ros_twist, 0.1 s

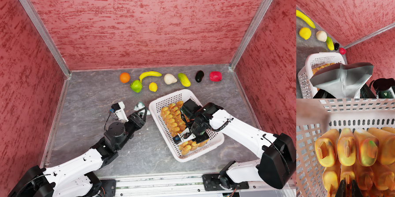R 187 -171 95, 0 3 -100, 93 36 1, 7. L 276 62 224, 82 -57 -9, -21 -44 87, 41. Camera -107 44 890, 56 -1 -83, -5 -100 -2

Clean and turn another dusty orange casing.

right_twist: {linear: {x: 0.000, y: 0.000, z: 0.005}, angular: {x: 0.00, y: 0.01, z: -0.05}}
right_gripper: {position: 0.019}
left_twist: {linear: {x: 0.000, y: 0.000, z: 0.000}, angular: {x: 0.00, y: 0.00, z: 0.00}}
left_gripper: {position: 0.030}
